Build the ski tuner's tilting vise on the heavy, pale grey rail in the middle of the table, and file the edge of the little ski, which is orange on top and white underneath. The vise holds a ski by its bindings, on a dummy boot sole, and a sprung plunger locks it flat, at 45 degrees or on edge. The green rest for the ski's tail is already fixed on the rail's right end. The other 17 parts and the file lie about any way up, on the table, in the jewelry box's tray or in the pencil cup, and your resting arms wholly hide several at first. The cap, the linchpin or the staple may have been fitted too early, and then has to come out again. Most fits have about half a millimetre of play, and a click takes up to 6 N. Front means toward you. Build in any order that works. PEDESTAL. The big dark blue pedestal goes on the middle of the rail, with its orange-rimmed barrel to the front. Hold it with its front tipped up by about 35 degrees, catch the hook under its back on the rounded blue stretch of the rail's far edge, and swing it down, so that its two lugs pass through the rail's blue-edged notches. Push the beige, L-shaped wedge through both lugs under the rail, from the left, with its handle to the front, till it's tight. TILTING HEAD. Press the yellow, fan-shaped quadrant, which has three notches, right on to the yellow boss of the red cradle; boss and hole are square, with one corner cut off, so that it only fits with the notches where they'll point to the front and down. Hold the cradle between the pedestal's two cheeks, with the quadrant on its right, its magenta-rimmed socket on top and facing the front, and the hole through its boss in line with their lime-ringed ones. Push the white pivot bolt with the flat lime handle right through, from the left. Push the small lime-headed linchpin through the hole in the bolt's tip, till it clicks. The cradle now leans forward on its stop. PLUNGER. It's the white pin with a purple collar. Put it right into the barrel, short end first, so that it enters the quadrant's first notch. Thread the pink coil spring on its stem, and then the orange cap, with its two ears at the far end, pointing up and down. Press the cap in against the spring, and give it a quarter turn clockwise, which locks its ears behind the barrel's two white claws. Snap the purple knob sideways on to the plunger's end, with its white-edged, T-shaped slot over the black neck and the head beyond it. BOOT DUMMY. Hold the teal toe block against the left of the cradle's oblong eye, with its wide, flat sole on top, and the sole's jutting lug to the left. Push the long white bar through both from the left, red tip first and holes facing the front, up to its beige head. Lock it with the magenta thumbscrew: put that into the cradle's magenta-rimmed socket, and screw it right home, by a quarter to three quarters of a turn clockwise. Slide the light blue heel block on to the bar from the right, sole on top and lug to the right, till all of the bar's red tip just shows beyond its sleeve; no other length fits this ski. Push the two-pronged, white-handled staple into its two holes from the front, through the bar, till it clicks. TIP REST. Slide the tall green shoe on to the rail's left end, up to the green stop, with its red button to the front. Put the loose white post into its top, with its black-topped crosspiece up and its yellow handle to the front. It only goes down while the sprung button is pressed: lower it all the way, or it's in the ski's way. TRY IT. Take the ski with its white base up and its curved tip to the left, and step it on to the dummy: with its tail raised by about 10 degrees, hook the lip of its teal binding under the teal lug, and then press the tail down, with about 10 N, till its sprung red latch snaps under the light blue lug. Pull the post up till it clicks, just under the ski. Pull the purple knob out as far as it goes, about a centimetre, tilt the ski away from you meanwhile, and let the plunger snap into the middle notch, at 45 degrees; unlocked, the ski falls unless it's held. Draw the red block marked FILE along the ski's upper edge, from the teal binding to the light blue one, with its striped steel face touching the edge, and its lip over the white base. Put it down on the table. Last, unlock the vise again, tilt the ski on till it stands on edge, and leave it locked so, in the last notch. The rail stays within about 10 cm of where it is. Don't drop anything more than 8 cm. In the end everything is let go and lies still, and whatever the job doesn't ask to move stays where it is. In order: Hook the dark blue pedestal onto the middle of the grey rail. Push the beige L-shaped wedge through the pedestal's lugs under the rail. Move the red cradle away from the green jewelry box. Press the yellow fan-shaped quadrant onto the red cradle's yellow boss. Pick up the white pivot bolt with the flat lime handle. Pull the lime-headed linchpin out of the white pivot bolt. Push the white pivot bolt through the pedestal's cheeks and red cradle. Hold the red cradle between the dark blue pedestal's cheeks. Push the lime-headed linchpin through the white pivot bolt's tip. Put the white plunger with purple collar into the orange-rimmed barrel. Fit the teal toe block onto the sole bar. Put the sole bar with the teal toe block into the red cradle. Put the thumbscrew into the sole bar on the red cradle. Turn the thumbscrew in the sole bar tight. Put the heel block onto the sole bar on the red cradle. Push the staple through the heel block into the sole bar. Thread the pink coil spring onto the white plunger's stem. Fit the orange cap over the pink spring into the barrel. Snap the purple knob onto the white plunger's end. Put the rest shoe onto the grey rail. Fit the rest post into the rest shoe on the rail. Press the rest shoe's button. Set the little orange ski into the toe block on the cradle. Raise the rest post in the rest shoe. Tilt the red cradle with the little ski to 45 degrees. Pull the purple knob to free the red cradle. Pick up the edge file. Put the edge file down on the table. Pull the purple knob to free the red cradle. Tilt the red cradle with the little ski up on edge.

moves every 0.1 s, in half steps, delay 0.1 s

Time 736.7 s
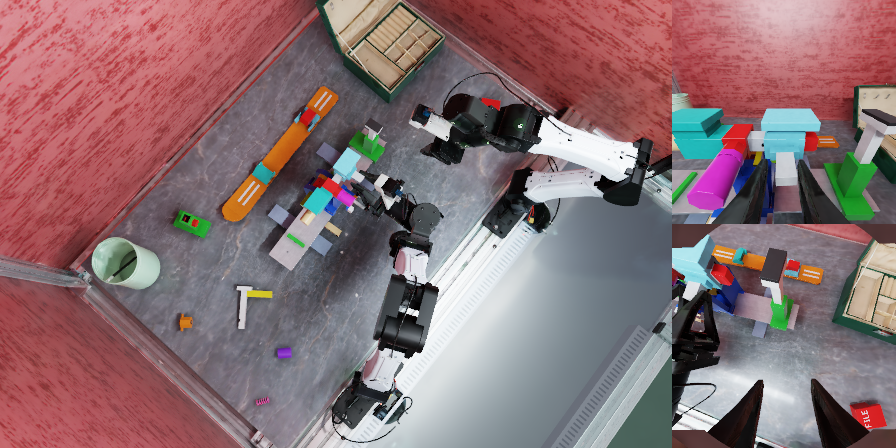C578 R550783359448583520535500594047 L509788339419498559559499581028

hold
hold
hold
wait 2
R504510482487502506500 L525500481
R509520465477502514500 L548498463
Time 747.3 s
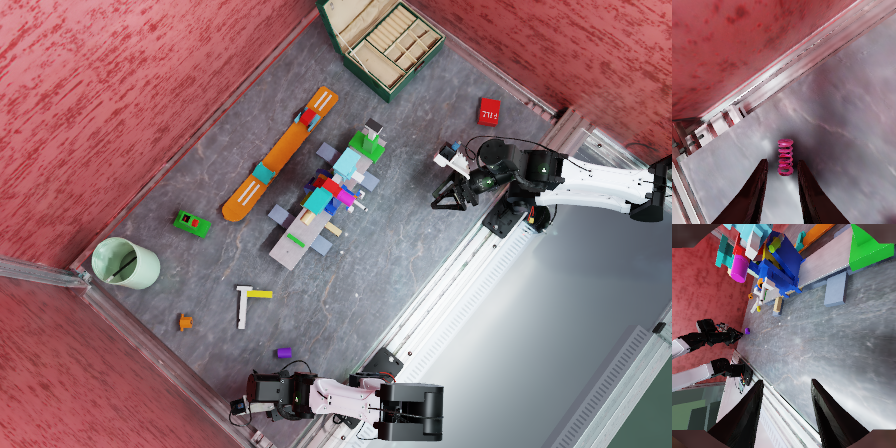C578 R556799328418551473523573565047 L456830211457587475472513595028

L491502503
L491502503
L491502503
L492502504
L497502503
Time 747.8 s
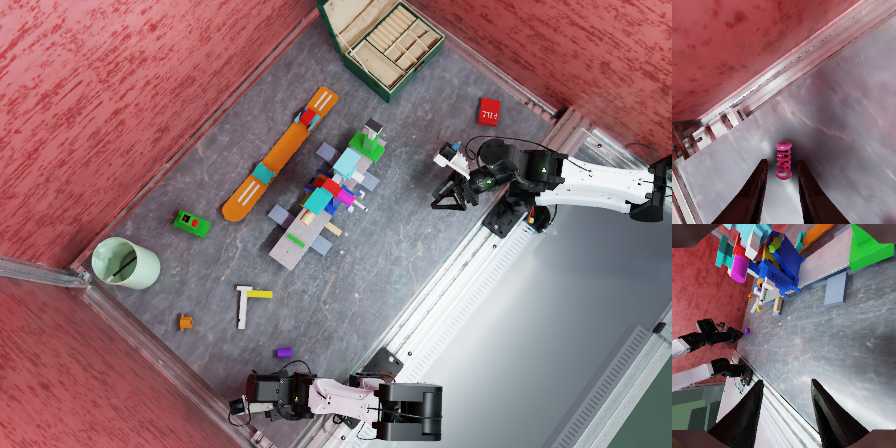C578 R556799328418551473523573565047 L455830211455586476472512595028

hold
hold
hold
L502502501501502498471
L502502501501500498471
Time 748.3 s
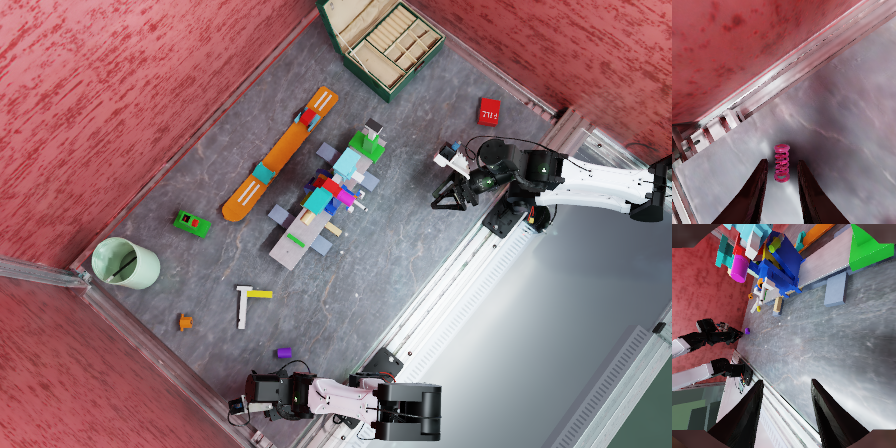C578 R556799328418551473523573565047 L455831212455586477473512596014

L503500499500500500486
L503500499500500500486
L503502499500500500486
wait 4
L504470506
L507440511501502498490
L519430533503508499490
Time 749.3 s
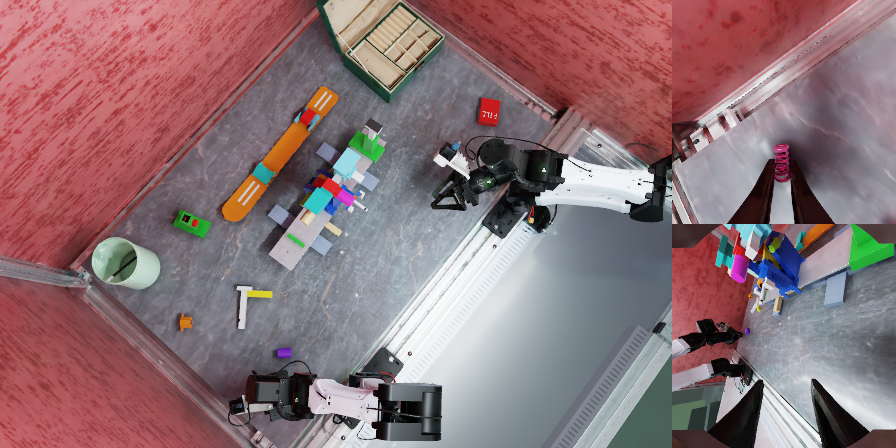C578 R556799328418551473523573565047 L457829212457587477473512596014

L520428555506512502490
L532452559506512500490
L542468558508510496490
L545470561507508498490
L545466569508510501490
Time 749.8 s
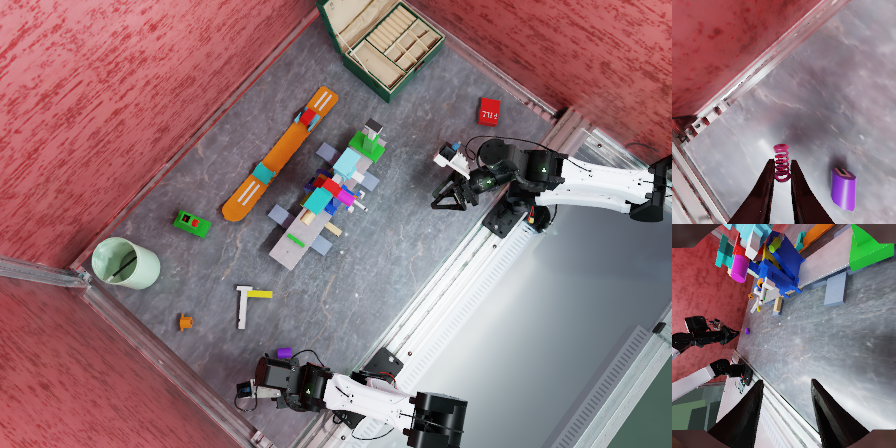C578 R556799328418551473523573565047 L463821224455588487486508599014

L529468547508504502490
L528466543508500502490
L531466548507502504490
L537462567509508505490
L524466548508502507490
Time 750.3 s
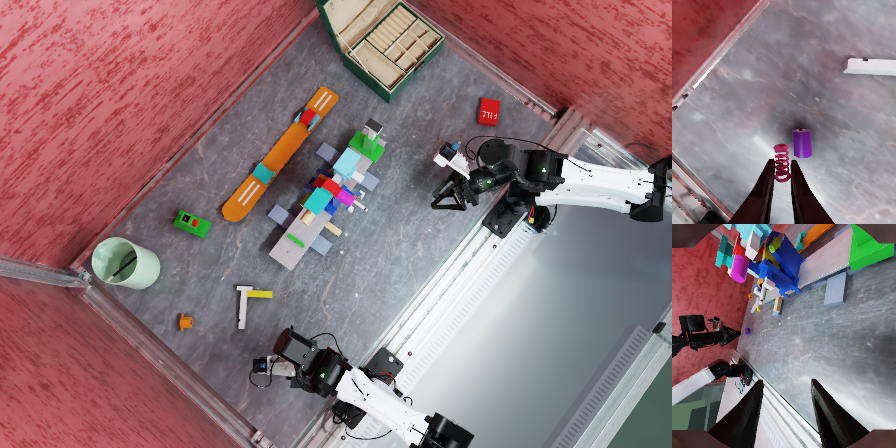C578 R556799328418551473523573565047 L472819237456590497500503600014

L524466543508498507490
L528464549508500507490
L535460566511506506490
L522464549508500507490
L521466547508498507490
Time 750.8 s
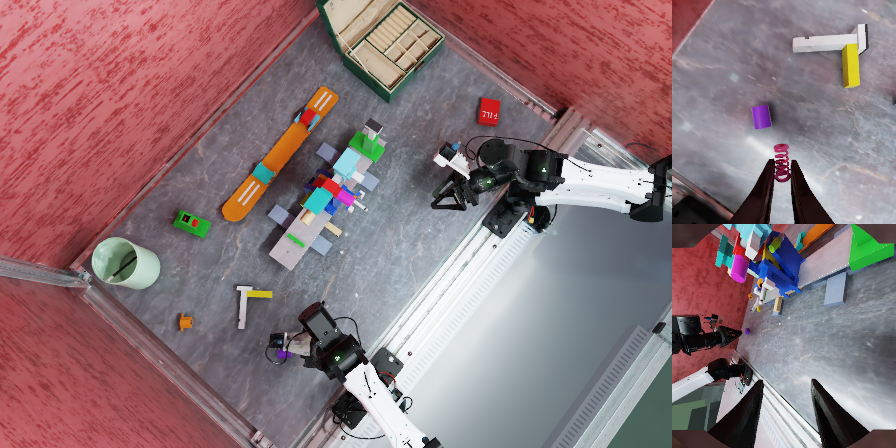C578 R556799328418551473523573565047 L480815249456590507511497599014

L527468553509500505490
L535464568511506506490
L521466553510500507490
L521466553510500507490
L526466557511502506490
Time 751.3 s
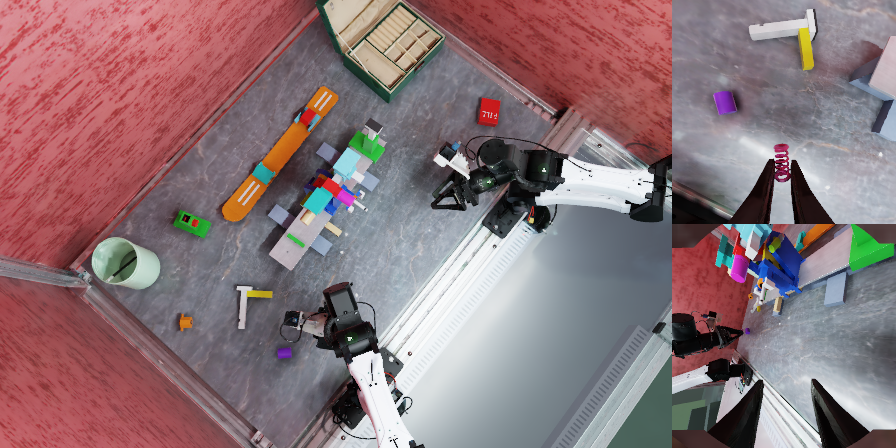C578 R556799328418551473523573565047 L488814259458590512517495598014

L535460572513508506490
L523464558513504506490
L521466557513502506490
L525466565513504506490
L536462583515510507490
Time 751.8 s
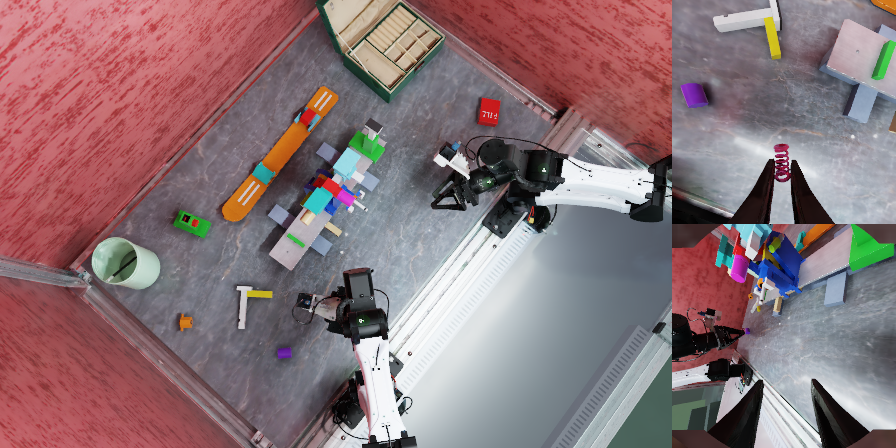C578 R556799328418551473523573565047 L496811270461590519526492596014

L526464569515506507490
L524464569517506506490
L527462572517506506490
L539460586517512506490
L529464572517508506490
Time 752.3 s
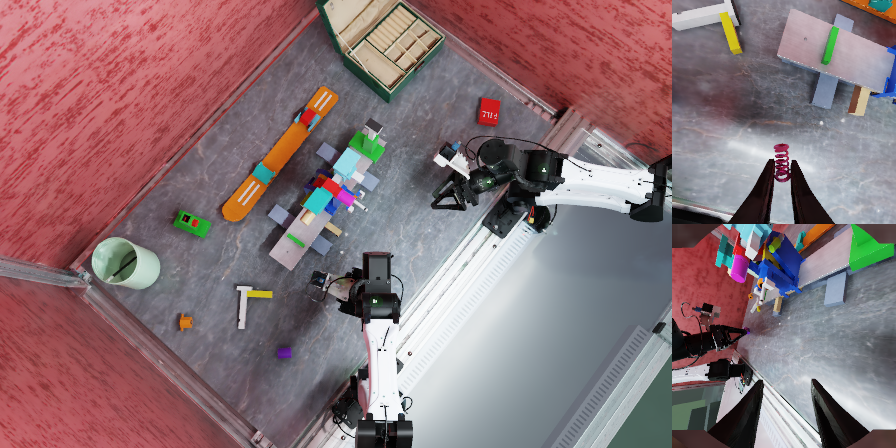C578 R556799328418551473523573565047 L504808282463589526536487593014

L529464572517508506490
L532464576517508506490
L543460589517512506490
L531466573517508506490
L531464573518510504490
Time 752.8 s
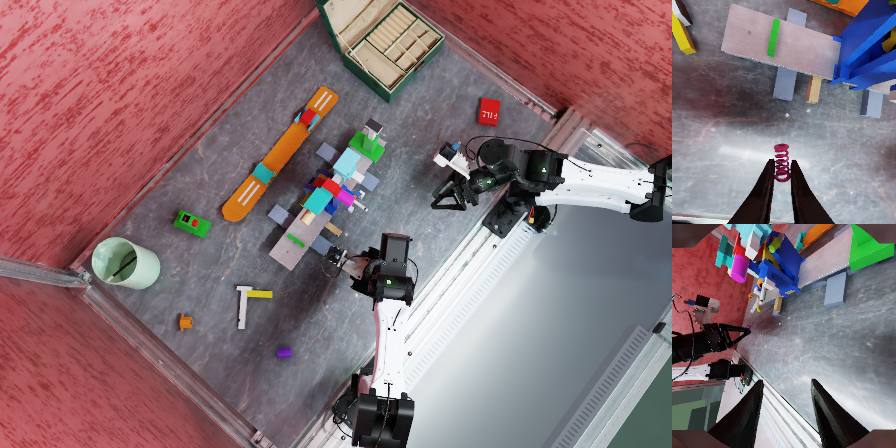C578 R556799328418551473523573565047 L512806295467588534544483588014

L534464576518512504490
L543460589518514504490
L537464575515512505490
L530466569515512505490
L526468563513512504490
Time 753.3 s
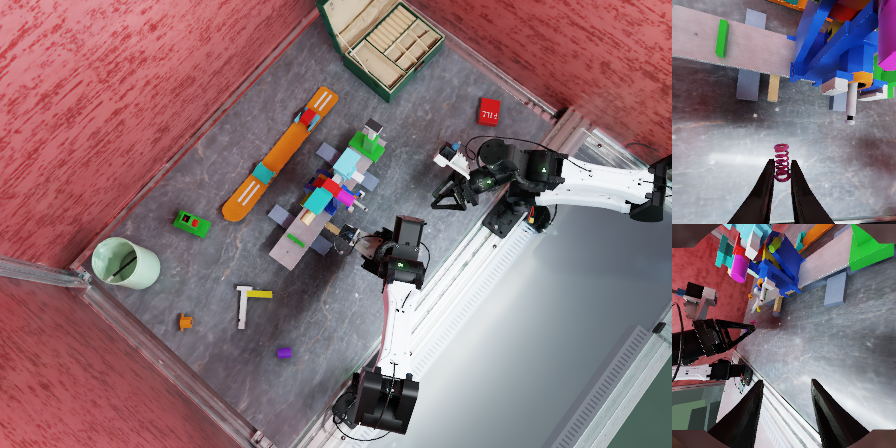C578 R556799328418551473523573565047 L518803305470586541550478584014

L523470564513510504490
L523470560514510502490
L519474544512508502490
L519474538510508501490
L522476536510506501490
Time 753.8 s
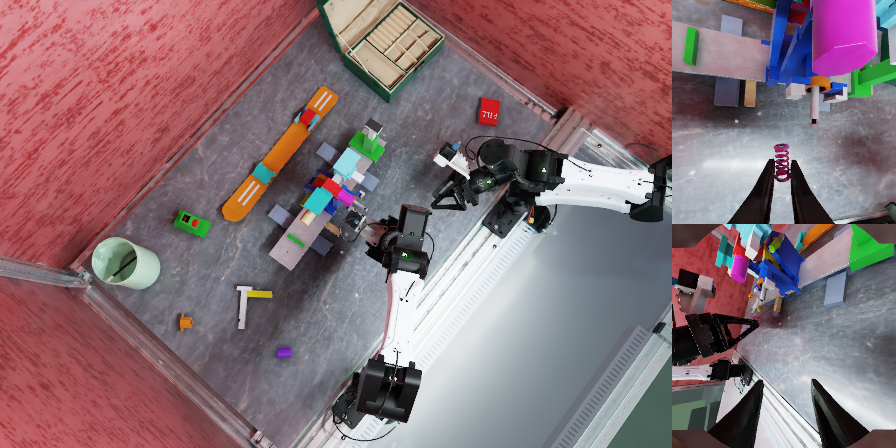C578 R556799328418551473523573565047 L520802312471584545554476580014

L523476539510506501490
L521478534508506501490
L510478533508504501490
L504478533508504501490
L502480534508504501490
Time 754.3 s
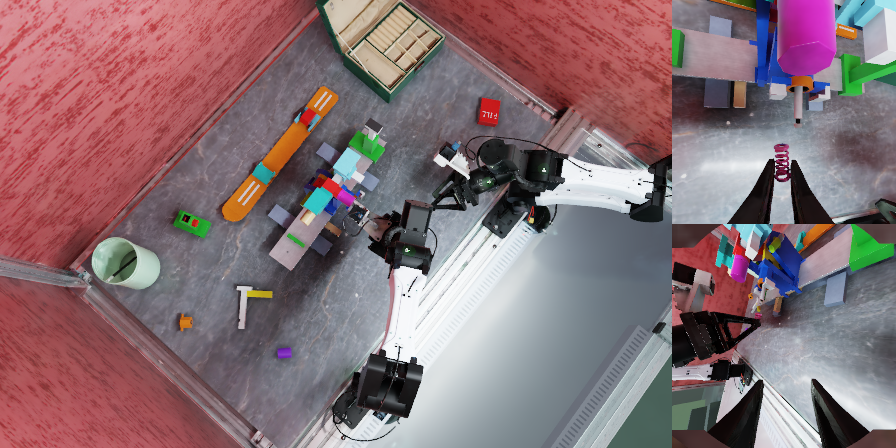C578 R556799328418551473523573565047 L522801315472584546557475579014

L502480532508502501490
L501480530508502501490
L502480526508500501490
L503480524508500501490
L503480522508500501490
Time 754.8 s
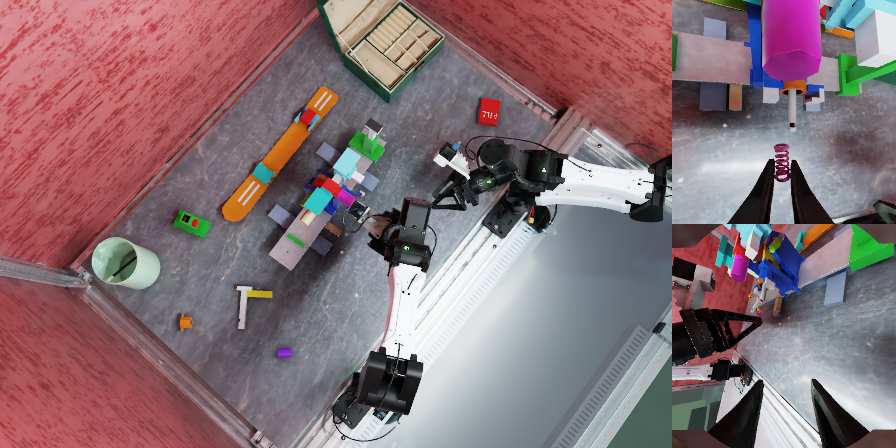C578 R556799328418551473523573565047 L522801316473584547557475578014

L503480522508500501490
L503482518508500501490
L501490511
L500496506
hold
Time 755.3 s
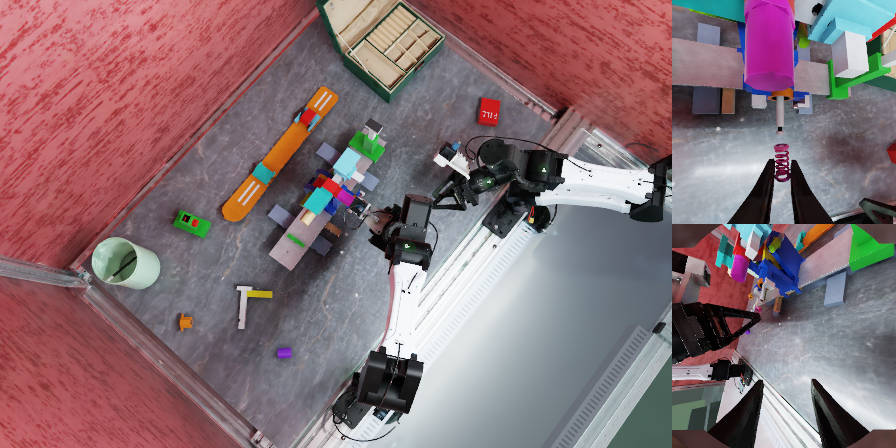C578 R556799328418551473523573565047 L523799319473582550557472577014

hold
hold
hold
L496502501503502505490
L495504503504504508490
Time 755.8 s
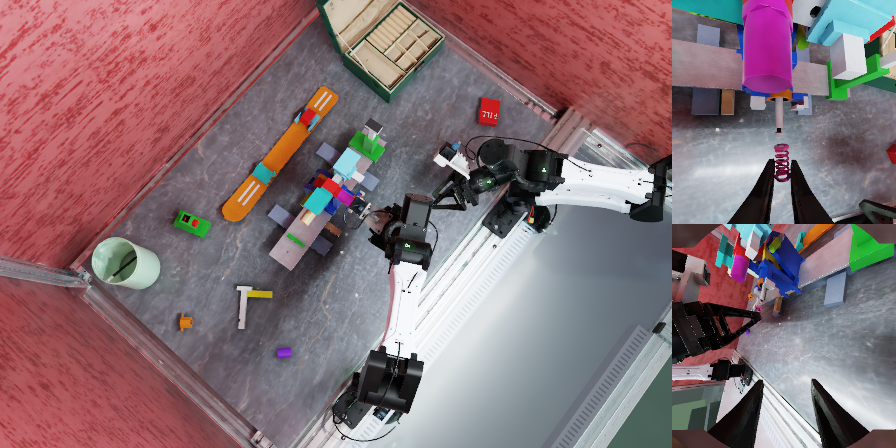C578 R556799328418551473523573565047 L522799319472582550558472577014

L492506504504504506490
L490510499
L491512495
L492510493
L492510491
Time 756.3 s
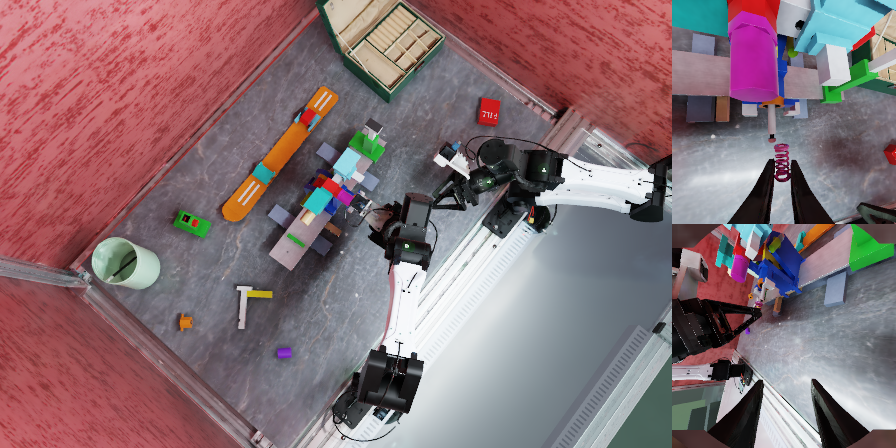C578 R556799328418551473523573565047 L522798321472580554560471575014

L492512491
L493512489
L493512489
L495510490
L498504493
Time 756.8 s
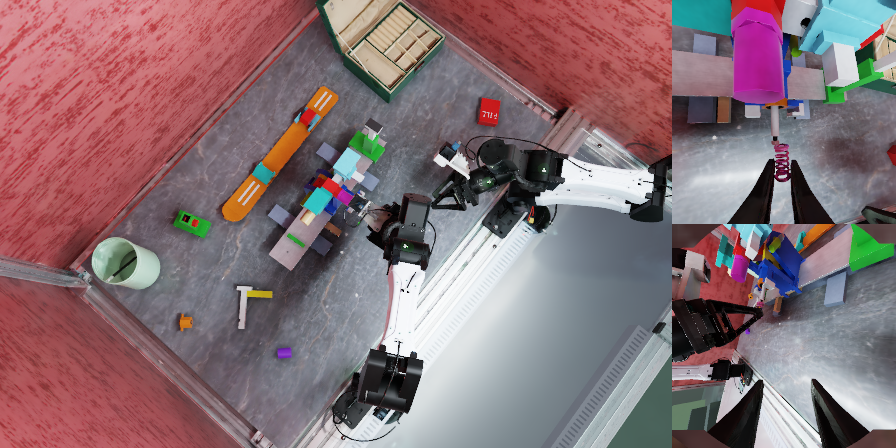C578 R556799328418551473523573565047 L521800321471580552560472575014

hold
L501496498
L500494500
L500494500
L500494500
L502494501
L502496501
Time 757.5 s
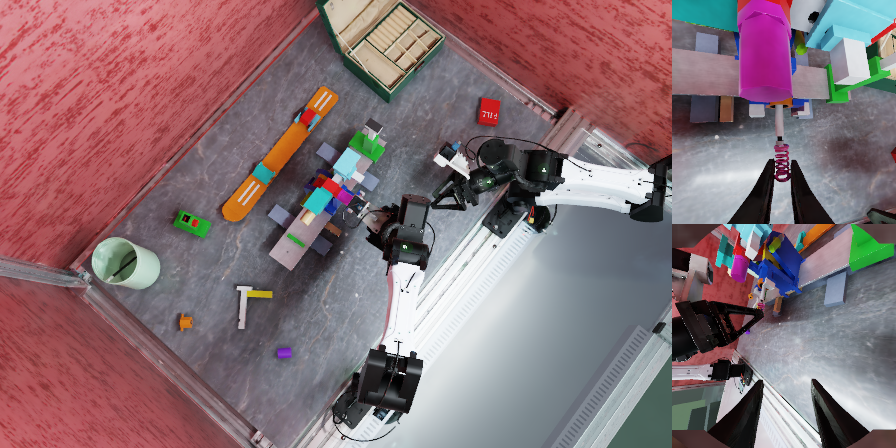C578 R556799328418551473523573565047 L521800320471580552560473575014

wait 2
L499498502
hold
L497498503
L496498505
L494498506
L495498509
L495498509
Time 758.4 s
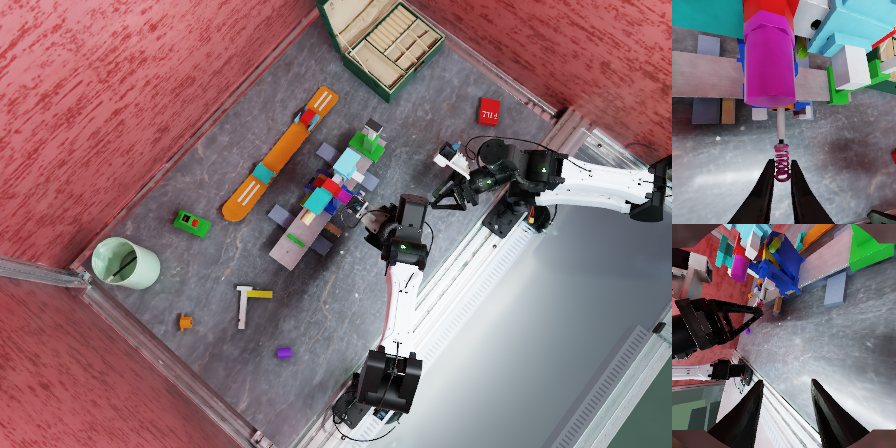C578 R556799328418551473523573565047 L520800320471580552560473576014

L496498511
L498498512
L501498511
L503498509
L503498509
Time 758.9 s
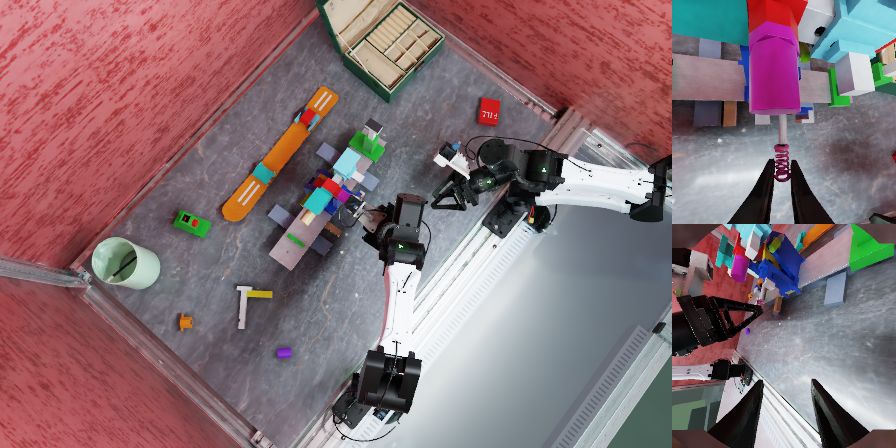C578 R556799328418551473523573565047 L519800321471580552560473575014

L503498509
L503498509
L503498509
L501498509
L500502506
L499506502
L499504502
L500504500
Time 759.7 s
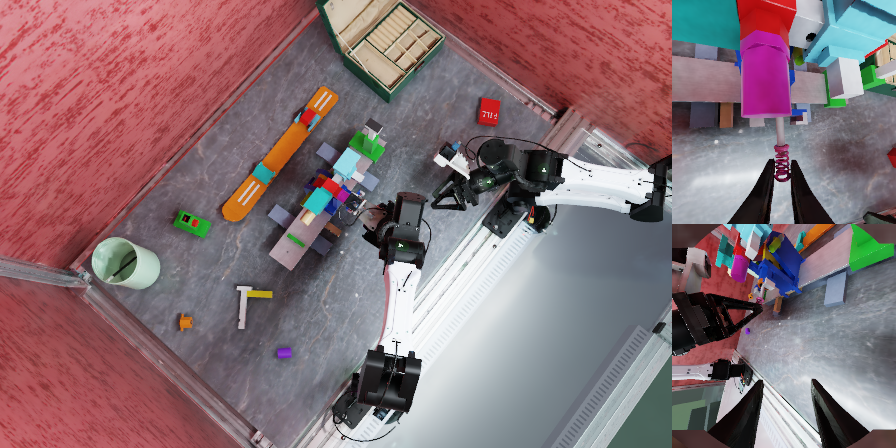C578 R556799328418551473523573565047 L519799322472580553560472575014

hold
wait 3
L495502503
L490502505
L486500510
L485498514
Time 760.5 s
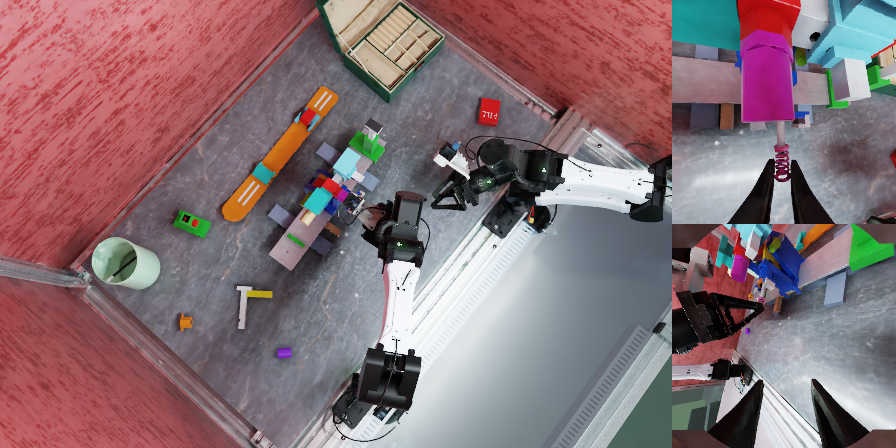C578 R556799328418551473523573565047 L517800322471580552559473576014

L491498510
L493498510
L491498510
L493498510
L491498510
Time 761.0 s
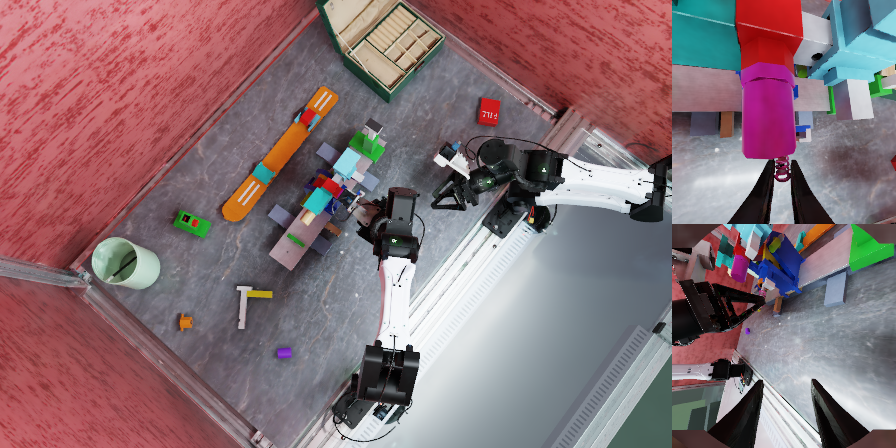C578 R556799328418551473523573565047 L515800324471580552559472576014

L491498510
L493498508
L496498507
L501498504
L501498503
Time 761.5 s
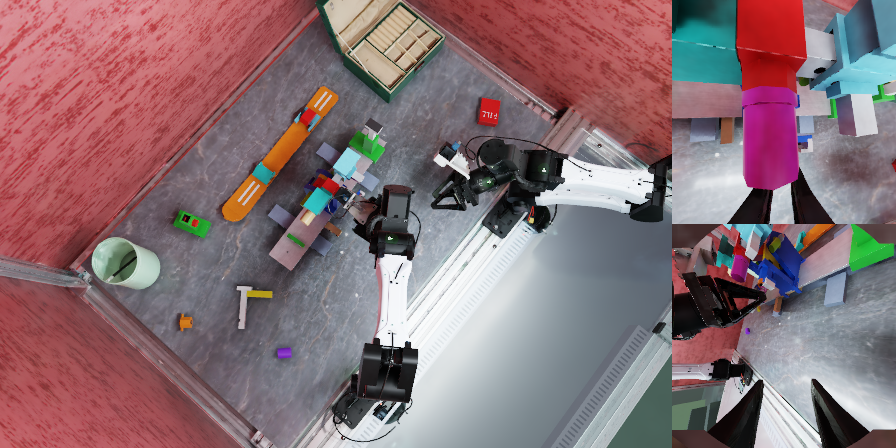C578 R556799328418551473523573565047 L514800325471580552560473575014

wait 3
L501500503500500500514
L499500502500500500509
L500502500500500500507
hold
L499504497
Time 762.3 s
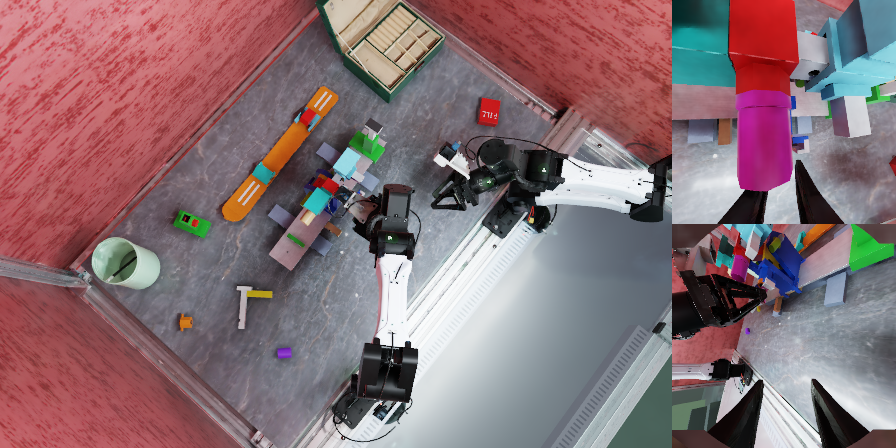C578 R556799328418551473523573565047 L514799326472580553560472575023

L499504497
L499504496
L501504496
L501504496
L501504496
L501504498
L501504498
L501504496
L501504496
L501504498
L501504498
L501504498
L501504498
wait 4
L509478480500500500529
L515454461500500500529
L499444437499494504516
L481434422502490507500
